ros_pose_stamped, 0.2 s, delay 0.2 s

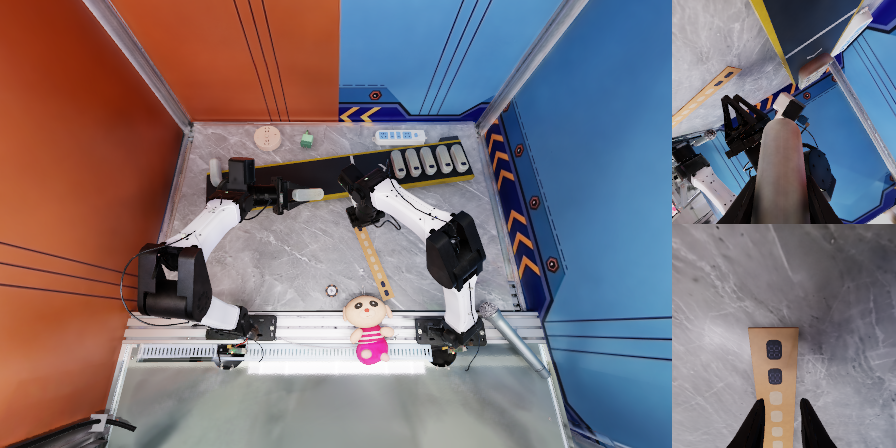R 323 -52 47, 0 -1 -100, 36 -93 1, 26. L 363 128 161, 25 -90 -37, 85 2 52, 34. Camera 5 33 853, 36 0 -93, 2 -100 0
right_pose: {position: {x: 0.3233, y: -0.0516, z: 0.0469}, orientation: {x: 0.983, y: 0.185, z: -0.001, w: 0.006}}
right_gripper: {position: 0.0256}
left_pose: {position: {x: 0.3634, y: 0.1280, z: 0.1606}, orientation: {x: 0.672, y: 0.482, z: -0.194, w: 0.527}}
left_gripper: {position: 0.0338}

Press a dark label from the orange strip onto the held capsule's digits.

right_pose: {position: {x: 0.3203, y: -0.0463, z: 0.0382}, orientation: {x: 0.983, y: 0.182, z: -0.009, w: 0.005}}
right_gripper: {position: 0.0253}
left_pose: {position: {x: 0.3491, y: 0.1220, z: 0.1807}, orientation: {x: 0.568, y: 0.516, z: -0.403, w: 0.498}}
left_gripper: {position: 0.0145}
